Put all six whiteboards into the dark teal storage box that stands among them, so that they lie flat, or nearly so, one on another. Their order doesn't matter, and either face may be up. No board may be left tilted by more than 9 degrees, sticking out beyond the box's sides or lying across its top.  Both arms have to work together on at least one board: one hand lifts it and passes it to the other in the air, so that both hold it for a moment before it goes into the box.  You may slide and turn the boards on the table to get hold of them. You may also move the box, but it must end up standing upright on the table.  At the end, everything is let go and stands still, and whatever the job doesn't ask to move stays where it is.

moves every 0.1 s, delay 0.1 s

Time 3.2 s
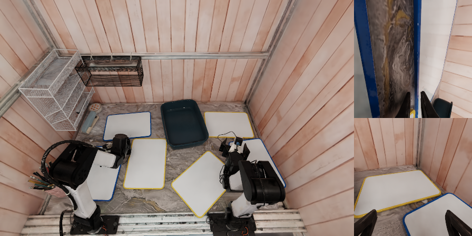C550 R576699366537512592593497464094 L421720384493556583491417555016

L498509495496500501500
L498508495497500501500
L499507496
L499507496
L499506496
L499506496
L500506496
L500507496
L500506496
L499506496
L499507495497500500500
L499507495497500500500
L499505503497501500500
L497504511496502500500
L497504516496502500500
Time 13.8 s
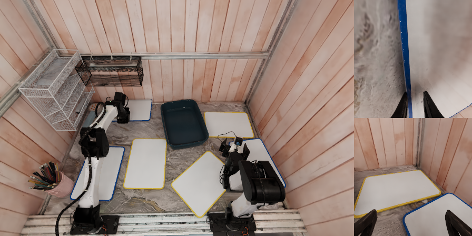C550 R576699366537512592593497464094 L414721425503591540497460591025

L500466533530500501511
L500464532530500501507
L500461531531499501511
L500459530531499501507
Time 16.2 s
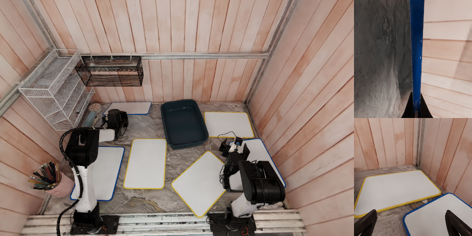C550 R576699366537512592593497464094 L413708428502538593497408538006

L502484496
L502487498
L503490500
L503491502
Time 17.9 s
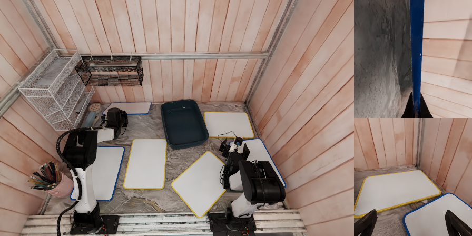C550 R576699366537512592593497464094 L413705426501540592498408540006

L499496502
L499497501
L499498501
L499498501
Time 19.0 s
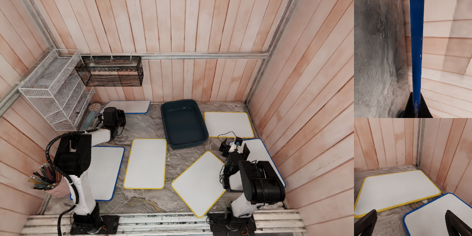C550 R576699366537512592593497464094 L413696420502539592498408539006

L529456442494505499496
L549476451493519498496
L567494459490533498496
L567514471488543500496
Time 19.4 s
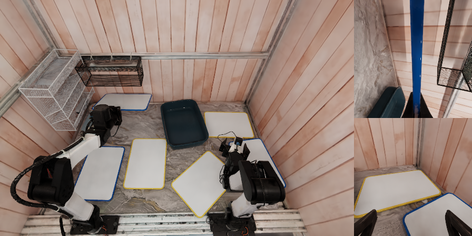C550 R576699366537512592593497464094 L421667402511531594499405531006

L566525479487548502496
L568526487489551502496
L572519494491553501496
L575522500491553501496
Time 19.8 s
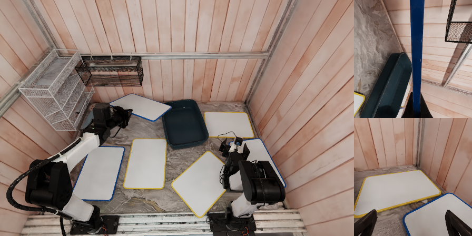C550 R576699366537512592593497464094 L440667396550536579514407534006

L577528500490553501496
L580533501490551501496
L583537500489549501496
L580536504493543502496
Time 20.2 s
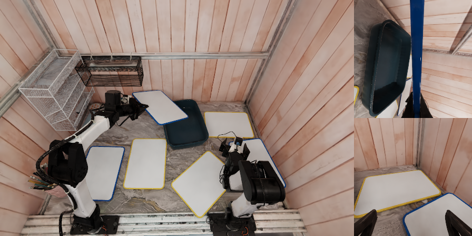C550 R576699366537512592593497464094 L462667403579537548529407523006

L575535507498537502496
L559541500497525502496
L545549492494516502496
L525546487490509502496
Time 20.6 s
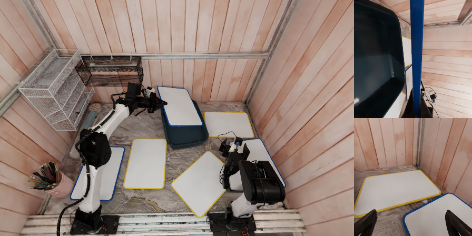C550 R576699366537512592593497464094 L485670408590537524536407506006

L512538491490505501496
L504531495491504501496
L502530496491503501496
L501530496491503501496
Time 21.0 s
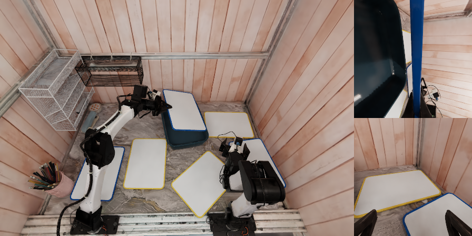C550 R576699366537512592593497464094 L490673406591538520537407505006

L501529496491503501496
L501527496492503501496
L500521496493502501496
L500510496496502500496
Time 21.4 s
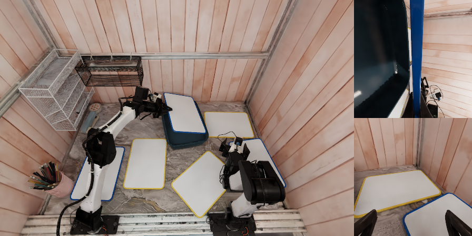C550 R576699366537512592593497464094 L491679406591539516538408510006

L500499497
L500495499
L499496500
L499496501
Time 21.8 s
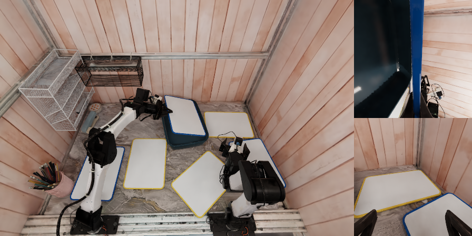C550 R576699366537512592593497464094 L491681405591540513538408512006

L499496501
L499496501
L499496501
L499497501
L499497501
L500497501
L500497501
L500497500
L500497500
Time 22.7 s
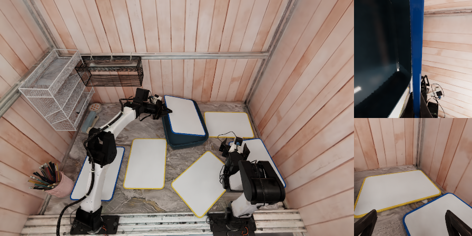C550 R576699366537512592593497464094 L490681405591539514538408512006

L500498500
hold
L496503505
L491509509501500498496
L493529509
L498551507
L505568504
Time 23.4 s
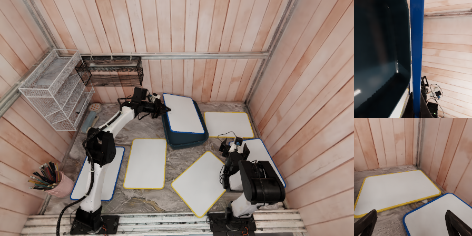C550 R576699366537512592593497464094 L488681407591537516536407509006

L511574501497501501496
L511561501
L510544500
L508524499500501504518
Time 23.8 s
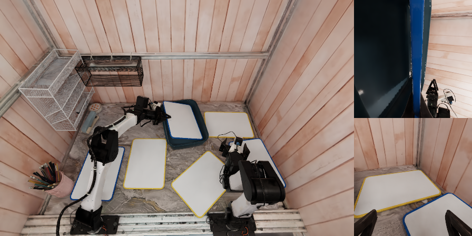C550 R576699366537512592593497464094 L488698408591538515537408511006

L506514498499501507518
L504515497498496518528
L501523496497490528514
L497532493496486534513
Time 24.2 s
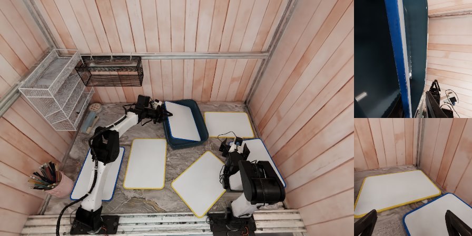C550 R576699366537512592593497464094 L490696409589542517541409507032

L492531491497484536507
L487523492500484535507
L483513494504484534500
L479502495504488528500
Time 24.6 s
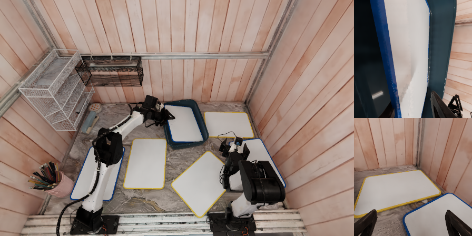C550 R576699366537512592593497464094 L491704408572565525564424514044

L477498495501491522500
L473481495500494515500
L471467493499496511500
L477471492499497508500
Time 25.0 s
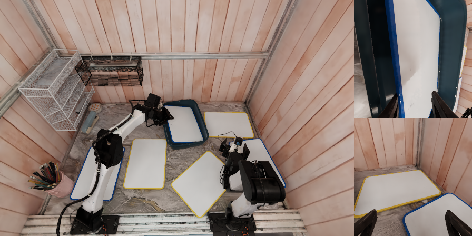C550 R576699366537512592593497464094 L488702407559575531575435516045

L481479494500497506500
L486496493498497506500
L489511492496497507500
L490517492494497507500
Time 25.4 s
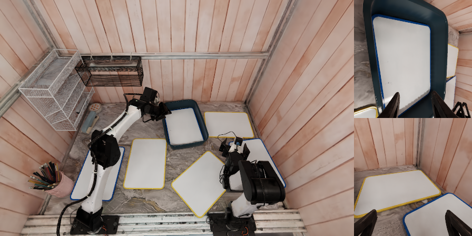C550 R576699366537512592593497464094 L485691407559573534574434513045

L490517493495497507500
L491515494496497506500
L494512496497498505500
L497507496498499503500
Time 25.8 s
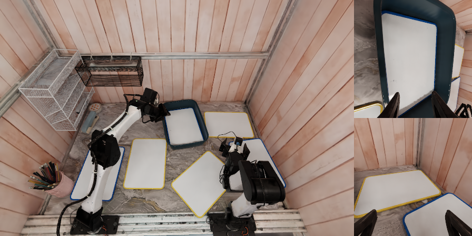C550 R576699366537512592593497464094 L483694406555577533577438517045

hold
hold
hold
hold
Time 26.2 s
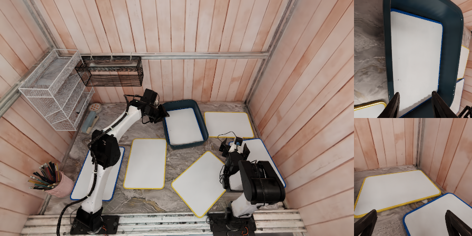C550 R576699366537512592593497464094 L482695406553579532578440518045

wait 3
L500498501
L500498501
L500498501
R485501497499500500492 L492500491498503502500
R470502495498499500492 L483503480496506505500
R453506491492498502478 L469507462493509507500
R449508486486499503483 L456511450492510508500
R447511483481500504476 L447514441491511508500
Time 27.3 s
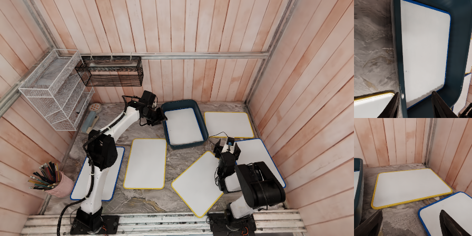C550 R563699366529515594596496471075 L477697398550583526582445516045

R447518483476501503485 L445516440492511508500
R443529480469500502476 L447519439493512508500
R441536476465500500484 L448522437492513507500
R437536472463499500475 L449525437492513507505
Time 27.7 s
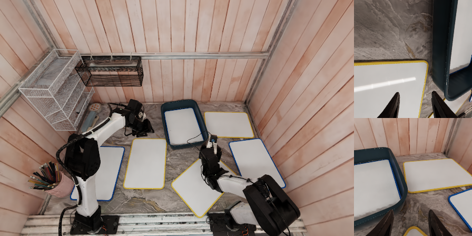C550 R538699363518533593598499482045 L458702378543589514588455513045

R435538470462498499483 L448526438492513507505
R435541467461497499475 L451529441492512507500
R434541466461496499483 L453531443492512507500
R435540466461495501484 L464532456493510506500
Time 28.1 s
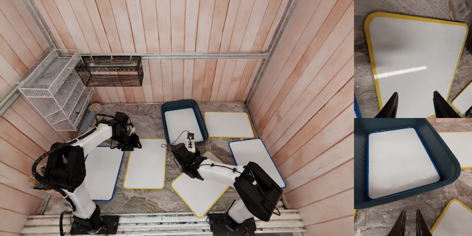C550 R511706358508561579600498491011 L441709359538593504592462507050

R436540467462494501494 L473532467494508505500
R452539470469495500500 L485522483497505503500
R466539473475496499500 L493514493499503501500
R487529478484498498500 L496508500
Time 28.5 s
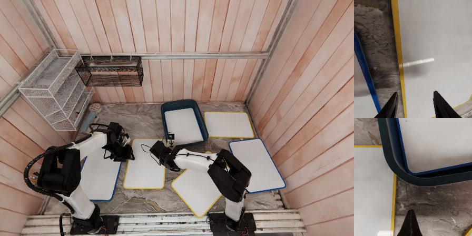C550 R489716352499583556600501499000 L433718348534594496594467502050

R497518485490500498500 L498508501
R501510491495501498500 L498511499
R501508494497501498500 L497513497497499501500
R502511495497500497500 L497513496496499501500
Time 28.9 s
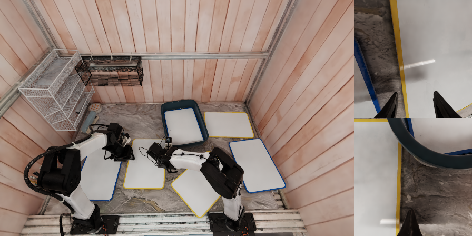C550 R486721348499587548600502500000 L433719349534594498594466500050

R502513495497500497500 L497514496496499501500
R502513495498500497500 L498515495496499500500
R502514496 L498515495495499500500
R502513496 L498514495495499500500
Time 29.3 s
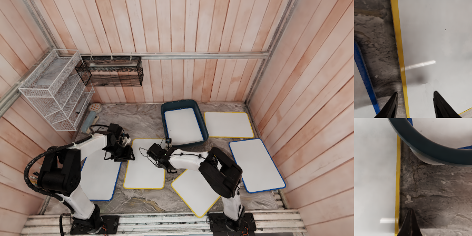C550 R486723348499588547600501500000 L433720349534594500594466499050

R503514495 L498512495495499500500
R504512495498500497500 L498512494494499501500
R504510495 L498512493494499501500
R504509495 L498512493494499501500
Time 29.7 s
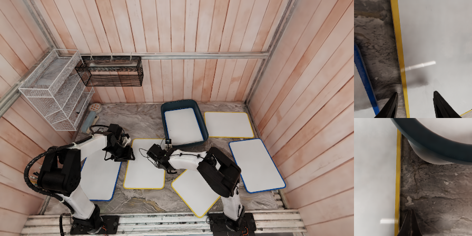C550 R486724348499588547600501500000 L433720350534594500594466499050

R504508495499500497500 L498510494494499500500
R504508495499500497500 L498508495495499500500
R504507495499500497500 L498508495495499500500
R503504497 L498508495496500501500
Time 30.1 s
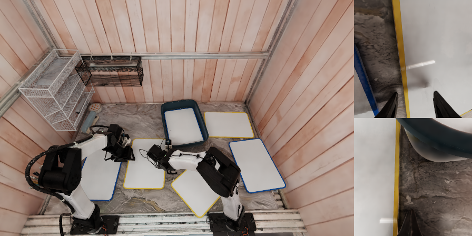C550 R486725347499588547600501500000 L433721349534594499594466500050

R503504498 L498508496496500501500
R503504498 L498508496496500501500
R503504498 L498508496496500501500
R503504498 L498508496497500501500
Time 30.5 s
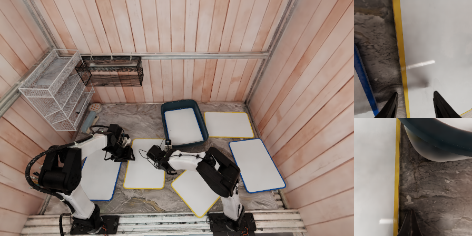C550 R486725347500588548600500500000 L433721349534594499594466500050

R503504498 L498508496497500501500
R503504498 L498508496497500501500
R503504498 L498508495496500501500
R503504498 L498508495496500501500
R503504498 L498508495496500501500
R503504498 L498508495496500501500
R501500498 L500503496496499501500
R499497497498501499500 L501499498496498501500
R497497497 L503499498497498501500
R494497498 L504499498497499501500
